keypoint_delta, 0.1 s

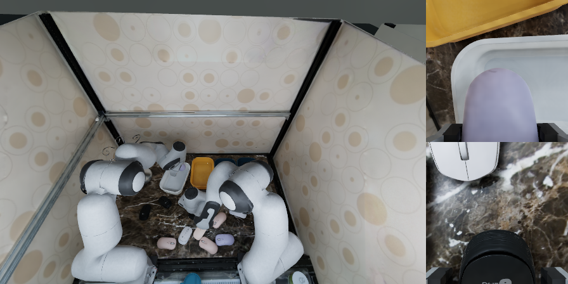R -90 1104 371, -1 100 -1, -86 0 50, 72. L -215 1013 665, -16 97 19, -26 14 -95, 57. Camera 1128, 2 75 66, 100 -3 0

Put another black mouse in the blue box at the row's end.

R495503503505500499498500504 L500500500511494539489506461
